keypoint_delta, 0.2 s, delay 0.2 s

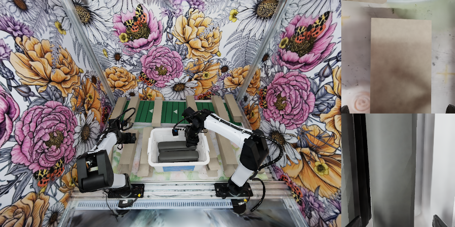R 83 709 412, -28 96 0, -2 0 100, 67. L -311 783 473, 10 89 44, 100 -10 -3, 95. Camera 853, -2 74 67, 100 3 0

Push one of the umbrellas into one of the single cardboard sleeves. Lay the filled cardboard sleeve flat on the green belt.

R502540494495498505495498496 L507543495500502499500502498
